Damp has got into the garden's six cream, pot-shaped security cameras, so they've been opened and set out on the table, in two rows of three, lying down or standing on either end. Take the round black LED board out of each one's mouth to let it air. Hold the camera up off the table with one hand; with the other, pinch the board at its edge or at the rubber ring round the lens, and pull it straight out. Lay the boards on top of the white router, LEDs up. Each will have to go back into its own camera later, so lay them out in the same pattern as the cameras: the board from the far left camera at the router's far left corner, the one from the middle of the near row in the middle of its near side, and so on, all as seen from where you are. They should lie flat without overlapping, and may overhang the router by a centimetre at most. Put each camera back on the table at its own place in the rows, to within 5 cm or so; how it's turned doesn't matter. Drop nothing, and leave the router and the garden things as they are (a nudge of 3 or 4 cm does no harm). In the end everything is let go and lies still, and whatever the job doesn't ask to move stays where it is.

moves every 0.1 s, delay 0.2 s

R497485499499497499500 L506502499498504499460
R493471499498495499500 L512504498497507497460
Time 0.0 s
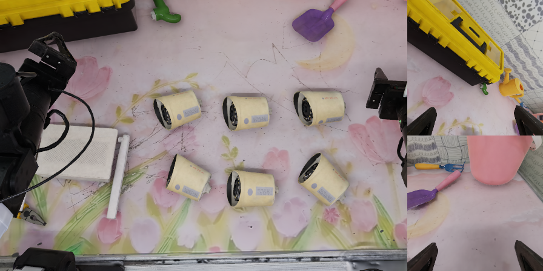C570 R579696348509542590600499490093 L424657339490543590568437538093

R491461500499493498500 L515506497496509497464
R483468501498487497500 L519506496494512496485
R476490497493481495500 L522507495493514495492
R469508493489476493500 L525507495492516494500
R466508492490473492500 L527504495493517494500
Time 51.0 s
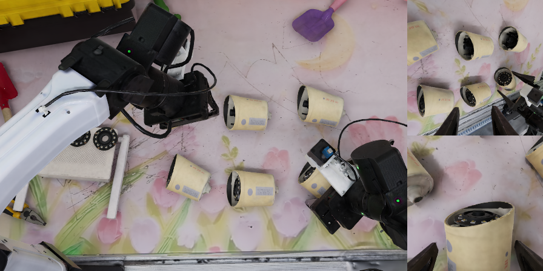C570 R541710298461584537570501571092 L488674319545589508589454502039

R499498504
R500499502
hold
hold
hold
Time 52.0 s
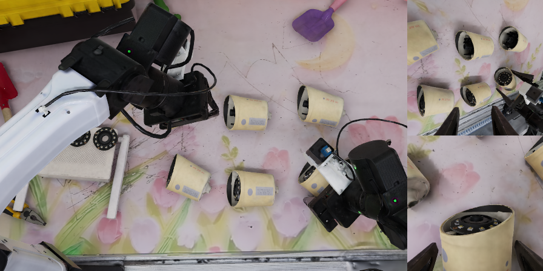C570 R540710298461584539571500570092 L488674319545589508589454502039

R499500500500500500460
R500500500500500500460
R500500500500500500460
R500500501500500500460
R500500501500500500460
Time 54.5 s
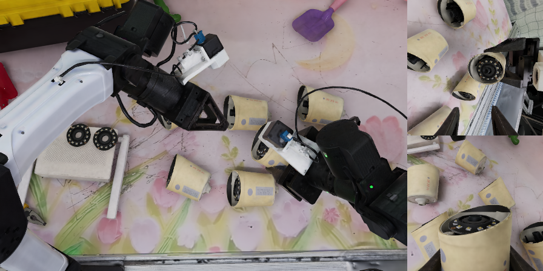C570 R518689308443566548555488583062 L493676315572565477546430445039

R484493506507494504490 L506497501501509492500
R484493506507494504490 L506497501500508492500
R485493506507494504490 L506497502500508492500
R485494505507494503490 L505498501500507492500
R487494504506495503490 L505498501499506493500
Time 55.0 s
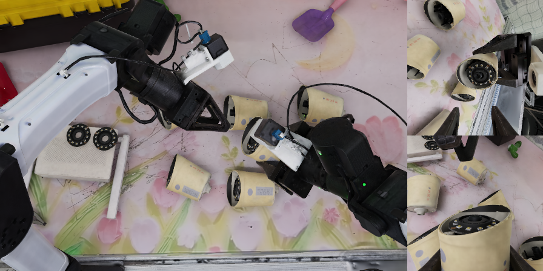C570 R513689310439562549552484584062 L495675315574562472536430439039

R489494503505496503490 L504497501499504494500
R492495502504497502490 L504497502498503495500
R494496501503497502490 L504497503498502496500
R495497500502497501490 L504498503498502496500
R495497500502497501490 L503499502498501497500
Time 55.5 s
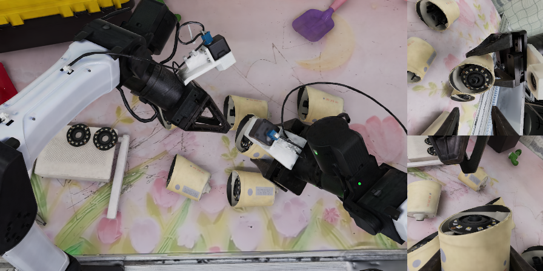C570 R511688311437559550550482585062 L495675315574560470532429437039

R496497500 L502499500
R497497501
R497498501
R498499500
R499499500
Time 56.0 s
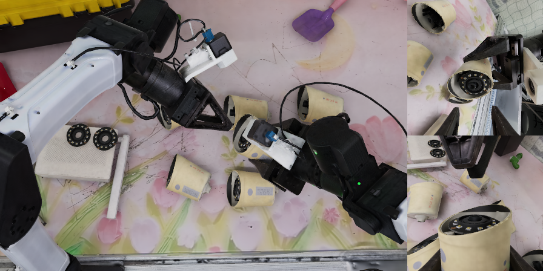C570 R510687311435558549548481586062 L496675315576557468529427438039

R500498501
hold
R500498501
hold
hold
hold
R500498501
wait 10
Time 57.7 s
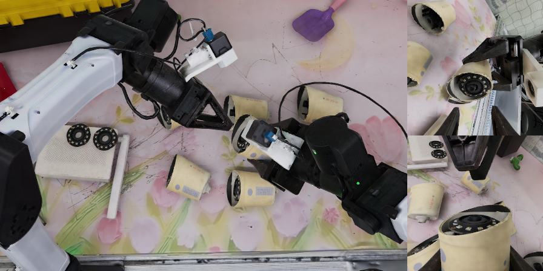C570 R510687311435558549548481586062 L496675315576557468529427438039

hold
L506506498500500499500
L510510496500500498500
L512514495500499497500
L510513493
L510509495
L510504497
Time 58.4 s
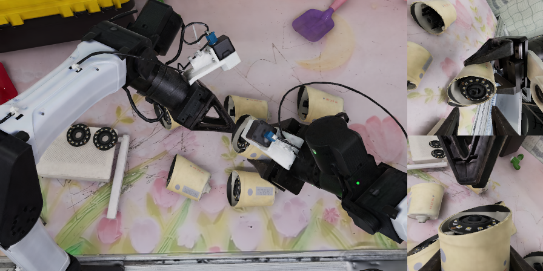C570 R510687311435558549548482586062 L498678314576557468530426439039

L510504495
L509506493
L508506493
L508506494
L506505495
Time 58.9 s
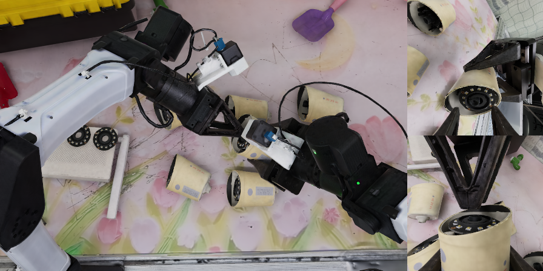C570 R510687311435558549548481586062 L501680314577556469529426439039

L504505495
L502504496
L501504496
L501504495
L501504495
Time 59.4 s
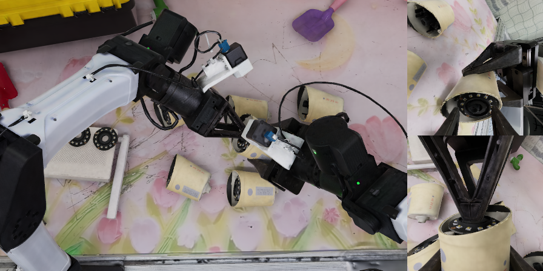C570 R510687311435558549548481586062 L503680314577555470529426439039

L501503495
L501501498
hold
hold
hold
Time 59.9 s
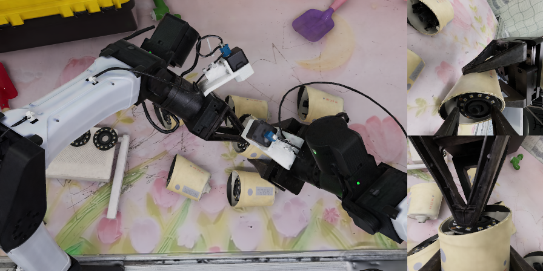C570 R510687311435558549548481586062 L503682312577555469529426439039

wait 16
L502498499
L504498498
L504498498
L504498498
L504498498
L503498498
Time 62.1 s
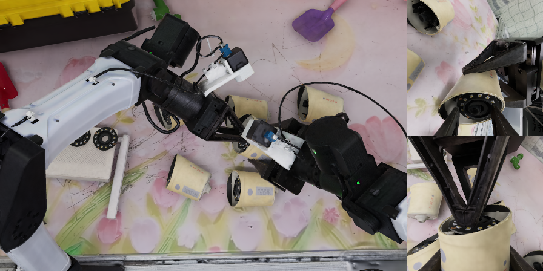C570 R510687311435558549548481586062 L503682312577555469529426440039

L503498499
L503498499
hold
L499500502
L499500502
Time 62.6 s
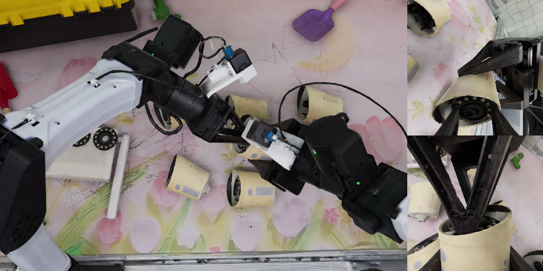C570 R510688311435559549548482586062 L504681312577555469528426439039

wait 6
L499500501500500500461
L500500501500500500461
L500500500500500500469
L500500500500500500469
L500500500500500500469
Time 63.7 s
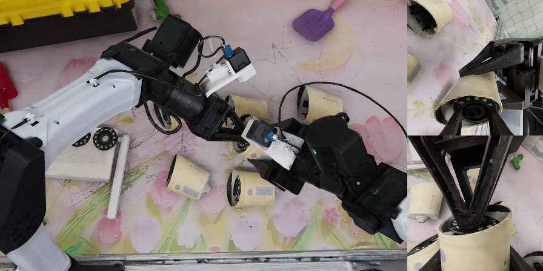C570 R510687311435558549548481586062 L504681312577555469528426439032

R501501500 L496497502
R503502499 L492494503
R504503498 L486490505
R507506496 L482487506
R510511493 L476485509
R514518491497501496490 L471485511
R521527488492504494490 L459494510504502507490
R526532486489507492490 L451502505507505512490
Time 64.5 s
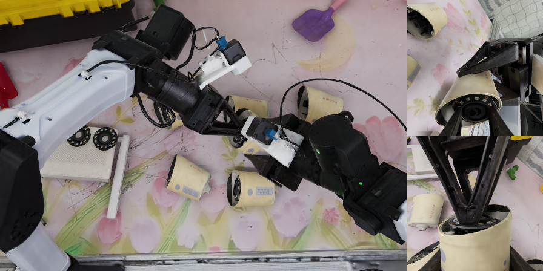C570 R508682312431551551548480585062 L500675314579552468525425439032

R525530487488507492490 L458506496507508512490
R528532486486510491490 L458514489508511515490
R532536484484512490490 L455519487510513518490
R536539482482513489490 L451521487513514520490
R538540481481514489490 L448521487515515520490
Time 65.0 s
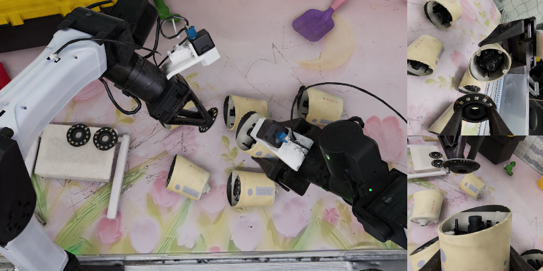C570 R513684310434554553553483583062 L485676316570565469530435430032

R538541481481514488490 L446521486515515521490
R539542481480515488490 L445523484514515522490
R539543480480515488490 L445525485513515522490
R540542479480515488490 L445525486513515522490
R540541478481515488490 L445525487513515523490
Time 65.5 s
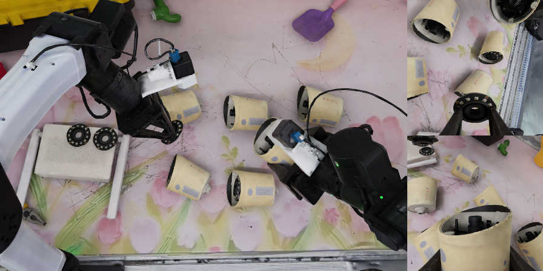C570 R521687308443562554563491577062 L469682313549583475529457414032

R540540478481515488490 L445524489514515523490
R540540478481515488490 L445523491515515522490
R541540477480515488490 L445523493515514522490
R540544477480514488490 L446523494515514522490
R538546477481513489490 L450521496514513521490
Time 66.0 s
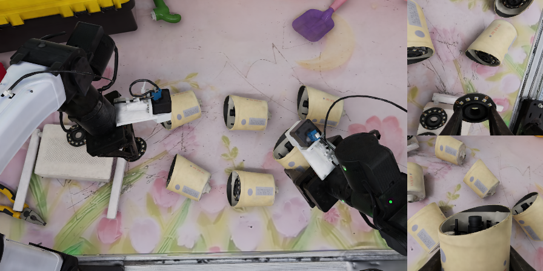C570 R529692305453571553573497568062 L451690308525596484522479405032

R533544478484511489490 L460517498511511517490
R527541480486508490490 L470518501508508513490
R521537482489506491490 L478521501505506510490
R519536484490505492490 L482522499503504508490
R518534486491504492490 L484519499503503507490
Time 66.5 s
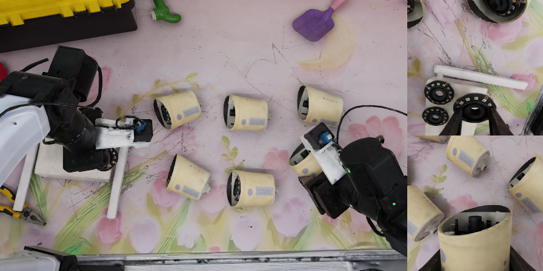C570 R535699302461577550579501561062 L439696307508600496512495401032

R516530487492503493490 L486516500502502506490
R516527488493503493490 L488514500502501506490
R515526488493503494490 L489513499502501505490
R515527488493503493490 L489513497501501505490
R516527487492503493490 L488513496500501505490
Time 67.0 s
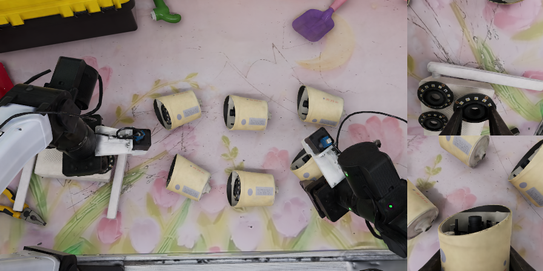C570 R536703302462578549580501560062 L437701307504600499509498400032

R516526487492503493490 L489511497500500505490
R516524487492503493490 L490509497500500505490
R515523486492503493490 L491507496499500504490
R515523486492503493490 L492506495499500504490
R516523485492503493490 L492506494498499504490
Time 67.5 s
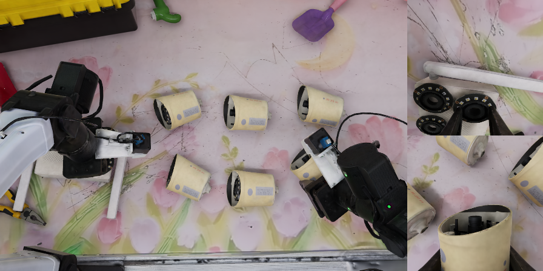C570 R536704302462578549580501560062 L436704308503600501508501400032

R516523485492502493490 L492506494498499504490
R514520487493502493490 L493504495498499503490
R510513491495502495490 L495503497
R507507495497501497490 L497502498
R504503496 L499501498
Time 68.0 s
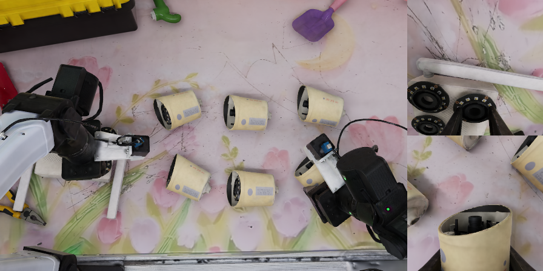C570 R539709299467582546581500558062 L434705307500600500508500400032

R501501498
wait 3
L502501498
L504501498
L504501498
L503501498
L503501498
L503501498
L502501498
hold
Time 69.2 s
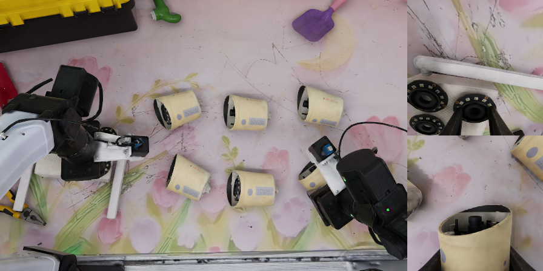C570 R540710298468584545582500558062 L434705306500600500508500400032

hold
hold
hold
R500499501500500500532 L501500500500500500514
R500500501500500500532 L501500500500500500508
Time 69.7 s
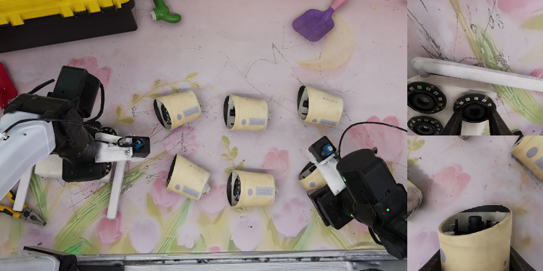C570 R540710298468584545582500558062 L434705306499600499509499400032

R500500500500500500528 L500500500500500500506
hold
hold
hold
hold
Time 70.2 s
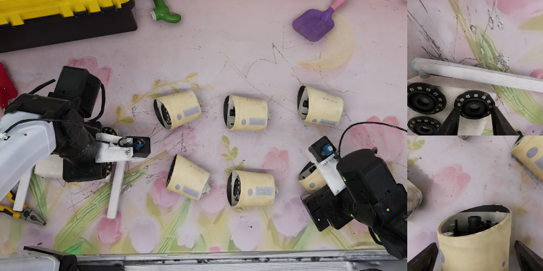C570 R540710298468584545582500558092 L434705306499600499509499400039

R503478495 L501484500500500499500
R507456490 L503467501499499499500
R501450489500492500500 L512457504498496495500
R495460489498486498500 L521454507498492492500
R490488485494479495500 L528464502494489489500
R485504485493474494500 L530473498491487488500
R480504490495472496500 L532479499490486487500
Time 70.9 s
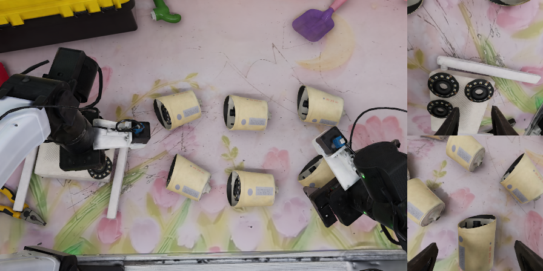C570 R538693298462580546576499565092 L439693309504600498513497401039

R475498495498471499500 L533481500490485487500
R472493499500470502500 L534479502491485486500
R471492500502470503500 L535478504491485486500
R470491501502470504500 L535477504492485486500
R469491501502470504500 L536477504492485486500
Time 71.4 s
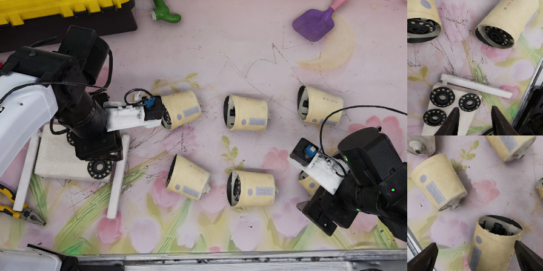C570 R532697295455585526552501585092 L449687310519597488528483406039

R476491500502478504500 L527482502494489489500
R478492499502479504500 L525483503494490489500
R480493498501480503500 L523484504494490490500
R480494499500480503500 L524484505495491490500
R484494498500485503500 L519486504497493492500
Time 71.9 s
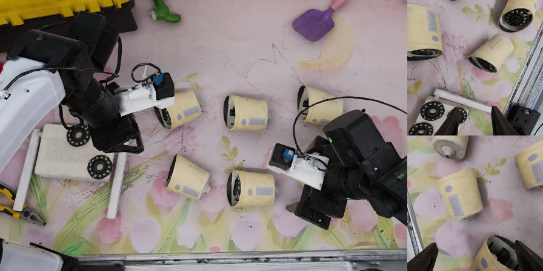C570 R525696296449585515528500596092 L458682311532593484539471412039

R487495495499486502500 L517487503498494493500
R488495495499488502500 L515488504498495493500
R487496495498488502500 L515487505498496493500
R488497494498488502500 L515487506499496493500
R488497493497488501500 L515488505499496494500
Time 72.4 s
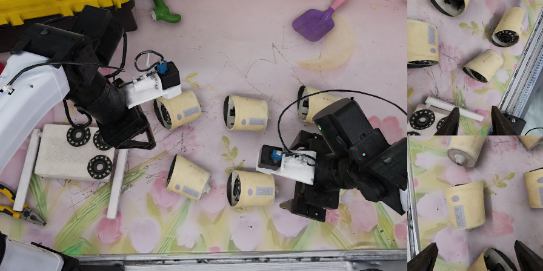C570 R521696297446584509515498599092 L463679311539590483544465417039

R488497493497489501500 L515488505499496494500
R489497493497490501500 L514488506499496494500
R492498493497492502500 L511490505500497495500
R494498493497494502500 L508492504501499496500
R495497494497495502500 L507493504502500496500
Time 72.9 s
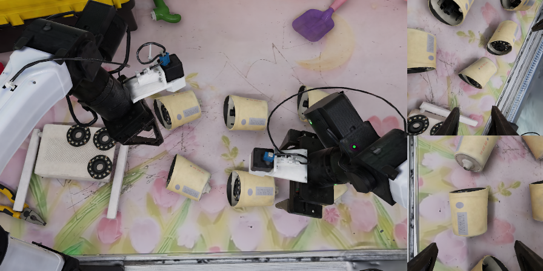C570 R519696297446584505506498600092 L466678312543588482546461421039

R495497494497496501500 L506493504502500497500
R495497494497497501500 L506493504502500497500
R496498495497497501500 L505493505502500497500
R498499496498498501500 L504495504
R499500498 L502498502
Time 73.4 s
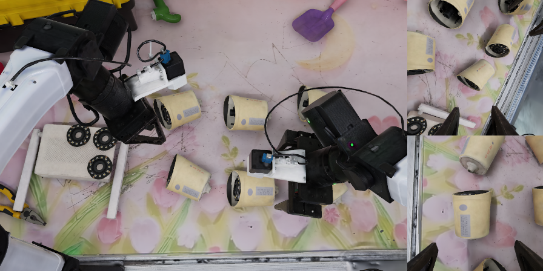C570 R517695296445583502502499600092 L467676312545587482546460421039

hold
hold
hold
hold
hold
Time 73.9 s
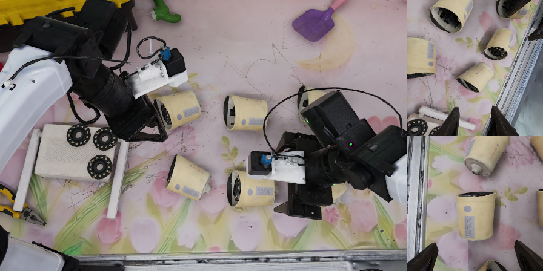C570 R517695295445583500501501600092 L468676313546587483545460420039

R492512501500501501500
R485521501
R482527500500502502500
R489523500500503502500
R491518502501504502500
R490515504502504502500
